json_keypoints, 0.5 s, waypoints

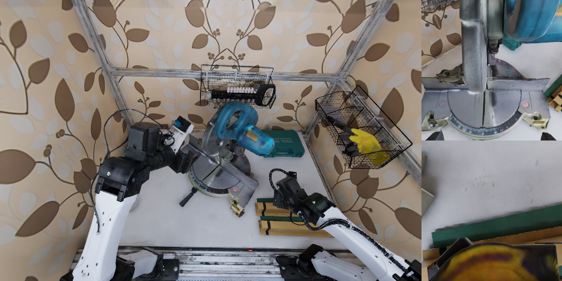R 235 -246 143, 53 -15 -84, -21 -98 5, 72. L 272 152 439, 63 -58 -52, -67 -74 1, 72. Camera -92 96 909, 65 -2 -76, -1 -100 2
{"right": {"points": [171.3, -227.6, 243.2, 244.3, -201.1, 140.9, 225.1, -290.8, 145.2]}, "left": {"points": [196.7, 221.6, 501.7, 241.3, 118.3, 439.7, 303.1, 186.0, 439.0]}}

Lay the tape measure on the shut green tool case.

{"right": {"points": [236.7, -267.4, 252.7, 312.7, -242.0, 156.8, 304.5, -310.9, 157.3]}, "left": {"points": [196.6, 221.6, 501.7, 241.2, 118.3, 439.8, 302.9, 186.0, 439.1]}}
